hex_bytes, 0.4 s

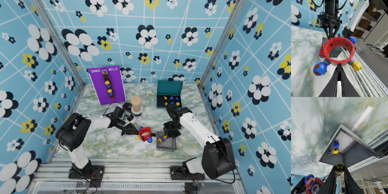R 137 770 299, -25 96 -12, 48 2 -88, 20. L -53 764 317, 90 18 -40, -32 -33 -89, 8. Camera 880, 0 78 63, 100 0 0

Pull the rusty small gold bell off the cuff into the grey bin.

80E7F981D7F88097FFFFF800800800800800800FFF
